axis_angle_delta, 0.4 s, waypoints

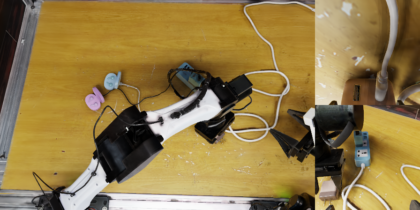R 228 -257 158, 67 66 -34, 70 -71 -1, 73. L 224 -108 27, -22 -21 -95, 74 -67 -2, 56. Camera 49 59 793, 33 2 -95, 3 -100 -1

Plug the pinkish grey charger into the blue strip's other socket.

right position: 0.0 0.0 0.0; rotation: 0.53 -0.69 0.49 0.1; gripper: 7.3
left position: 0.0 0.0 -0.2; rotation: -0.51 -0.63 -0.58 0.8; gripper: 5.5
